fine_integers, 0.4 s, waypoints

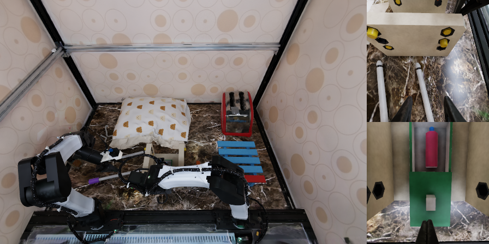R 131 38 77, 34 -1 -94, -1 -100 1, 3. L 213 243 115, -3 -71 -71, -100 3 1, 40. Camera -151 -56 866, 64 -1 -76, -1 -100 0
13125,3761,7708,30834,-130,5364,273,21311,24297,11477,17315,-17772,7047,4028

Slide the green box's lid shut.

12321,3369,6508,30834,-210,5379,232,21323,24260,11497,17318,-17780,7013,3988
